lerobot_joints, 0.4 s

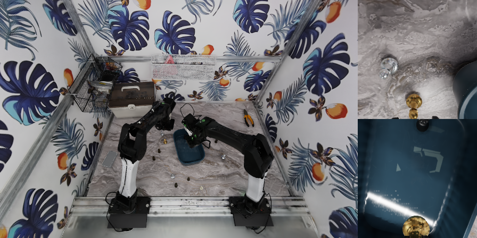R joints 44 110 90 -58 4 17, 305 -27 113, 18 10 -98, 45 -90 0, 10. L joints -24 122 105 -65 -3 -14, 414 135 102, 15 -1 -99, -16 -99 -1, 30. Camera -127 58 887, 62 0 -78, 0 -100 0
{"right_j1.pos": 44.4, "right_j2.pos": 109.7, "right_j3.pos": 90.0, "right_j4.pos": -58.0, "right_j5.pos": 3.8, "right_j6.pos": 16.9, "right_grip.pos": 11, "left_j1.pos": -23.8, "left_j2.pos": 121.6, "left_j3.pos": 105.2, "left_j4.pos": -64.8, "left_j5.pos": -2.7, "left_j6.pos": -13.9, "left_grip.pos": 32}

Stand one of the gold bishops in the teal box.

{"right_j1.pos": 38.7, "right_j2.pos": 126.7, "right_j3.pos": 116.0, "right_j4.pos": -68.0, "right_j5.pos": 4.7, "right_j6.pos": 23.1, "right_grip.pos": 7, "left_j1.pos": -17.5, "left_j2.pos": 119.8, "left_j3.pos": 98.0, "left_j4.pos": -56.4, "left_j5.pos": -0.3, "left_j6.pos": -0.3, "left_grip.pos": 32}
